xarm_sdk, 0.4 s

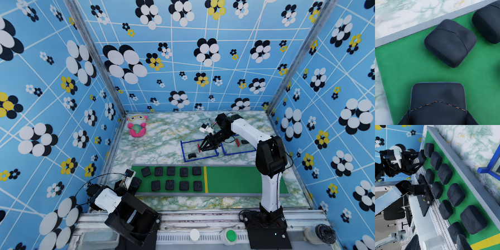R 313 -17 172, -34 81 -48, 30 -39 -87, 38. L 164 358 54, 63 -31 -71, -44 -90 1, 52. Camera -112 64 893, 63 0 -77, -1 -100 -1
right.set_servo_cartesian([312.9, -17.4, 172.0, -118.6, -6.3, 26.2])
right.set_gripper_position(354)
left.set_servo_cartesian([164.0, 358.0, 54.4, 179.3, -44.5, -25.4])
left.set_gripper_position(481)

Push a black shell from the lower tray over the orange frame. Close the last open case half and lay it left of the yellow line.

right.set_servo_cartesian([312.8, -17.4, 172.0, -118.6, -6.3, 26.2])
right.set_gripper_position(353)
left.set_gripper_position(577)
